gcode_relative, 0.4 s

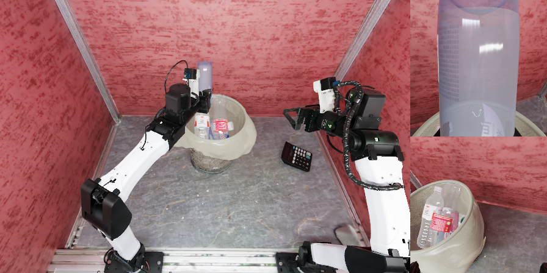R 363 -236 426, 81 45 -38, 40 -89 -21, 89. L 480 62 407, 90 -40 -14, -38 -91 17, 43. Camera -112 55 880, 63 0 -78, 1 -100 0

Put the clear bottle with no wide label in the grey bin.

T1 G91 G1 X-0.3 Y-0.3 Z1.7 A0.0 B-0.3 C-0.1 S90.0
T2 G91 G1 X0.2 Y-0.1 Z0.8 A0.0 B0.0 C0.0 S0.0
